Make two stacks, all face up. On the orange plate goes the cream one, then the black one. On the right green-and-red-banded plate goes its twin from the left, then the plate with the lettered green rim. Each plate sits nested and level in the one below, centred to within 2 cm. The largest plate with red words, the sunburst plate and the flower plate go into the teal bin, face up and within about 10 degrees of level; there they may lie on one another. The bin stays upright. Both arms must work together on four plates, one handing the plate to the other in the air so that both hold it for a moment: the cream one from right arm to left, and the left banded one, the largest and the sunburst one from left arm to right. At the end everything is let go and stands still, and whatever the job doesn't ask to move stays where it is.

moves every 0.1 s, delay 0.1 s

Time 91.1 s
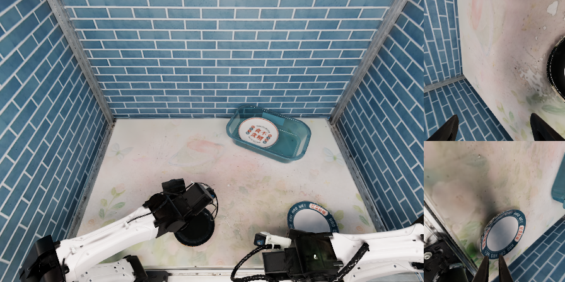C550 R563683301513583554521445581019 L472677340481564574517577438079

R500500500500500500540
R500500500500500500531
R500500500500500500521
R500500500500500500506
hold
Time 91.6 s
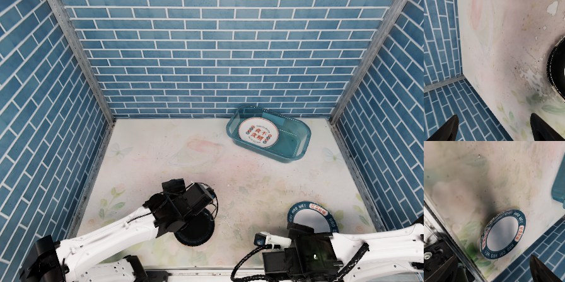C550 R563683301513583554521445581079 L472677340481564574517577438079

hold
hold
hold
hold
hold
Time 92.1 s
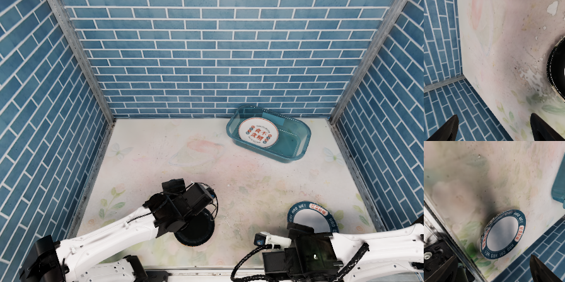C550 R563683301513583554521445581079 L472677340481564574517577438079

hold
hold
hold
hold
hold
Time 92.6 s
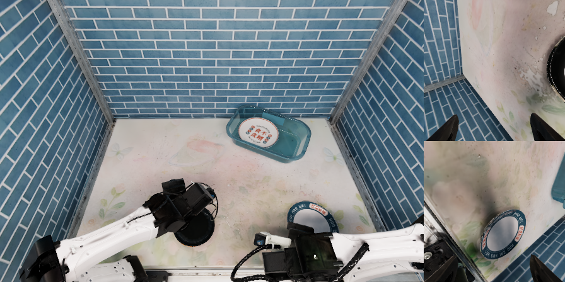C550 R563683301513583554521445581079 L472677340481564574517577438079

hold
hold
hold
hold
hold
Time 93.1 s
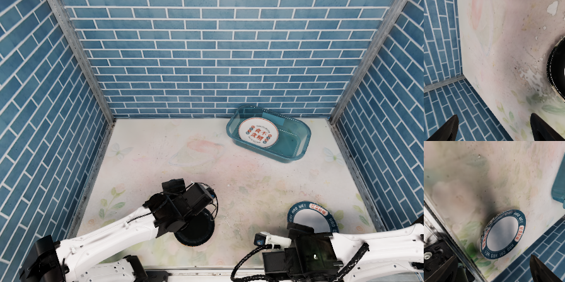C550 R563683301513583554521445581079 L472677340481564574517577438079

done
